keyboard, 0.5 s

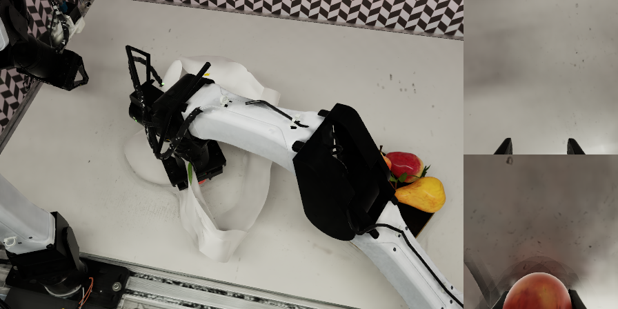R -71 670 371, 3 100 7, 91 -5 41, 39. L -315 570 548, 18 87 45, 93 0 -38, 39. Camera 690, -1 84 54, 100 1 0

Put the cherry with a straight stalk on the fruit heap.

R> d56 r40 s26 i2 q3 l2 x6
